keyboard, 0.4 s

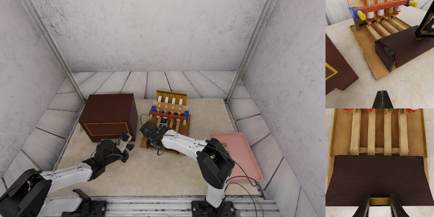R -5 766 448, 11 84 53, 98 -1 -20, 30. L -177 776 413, 59 47 66, 75 -2 -66, 0. Camera 881, -1 74 67, 100 1 0

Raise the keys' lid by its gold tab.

R> d5 r16 w22 k14 j3 x6
